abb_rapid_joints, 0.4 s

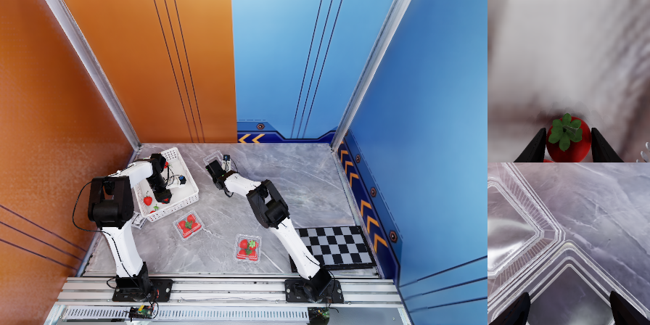R joints 42 147 114 -23 30 36, 513 28 17, 70 -6 -71, -7 -100 0, 80. L joints 2 118 82 -55 0 60, 376 315 31, 0 0 -100, -86 -52 0, 45. Camera -132 -66 892, 65 1 -76, 1 -100 -1
T_ROB_R: MoveAbsJ [41.9,146.6,114.3,-23.4,30.1,36.1], vmax, fine, tool0;
T_ROB_R: g_MoveTo 79.7;
T_ROB_L: MoveAbsJ [1.8,117.5,82.3,-55.1,-0.3,59.8], vmax, fine, tool0;
T_ROB_L: g_MoveTo 44.5;

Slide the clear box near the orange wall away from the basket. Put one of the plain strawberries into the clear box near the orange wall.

T_ROB_R: MoveAbsJ [35.7,135.9,100.6,-23.8,11.6,18.1], vmax, fine, tool0;
T_ROB_R: g_MoveTo 86.2;
T_ROB_L: MoveAbsJ [1.8,117.1,82.5,-55.5,-0.3,59.8], vmax, fine, tool0;
T_ROB_L: g_MoveTo 34.1;
